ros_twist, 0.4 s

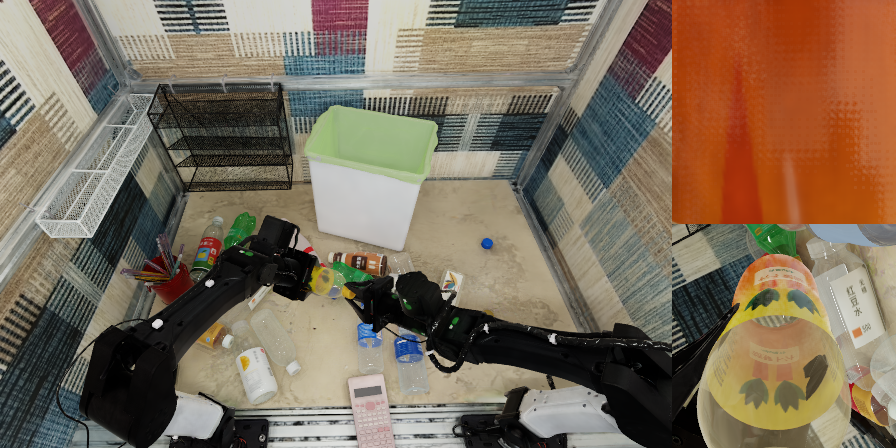R 245 23 182, 55 75 -37, -53 -4 -85, 29. L 301 109 150, 33 -48 -81, 79 -33 52, 53. Camera -119 49 868, 63 0 -78, -2 -100 -2

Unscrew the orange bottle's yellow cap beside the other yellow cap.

right_twist: {linear: {x: 0.001, y: -0.001, z: 0.000}, angular: {x: -0.97, y: -1.33, z: 0.63}}
right_gripper: {position: 0.019}
left_twist: {linear: {x: 0.000, y: 0.000, z: 0.000}, angular: {x: 0.00, y: 0.00, z: 0.00}}
left_gripper: {position: 0.046}
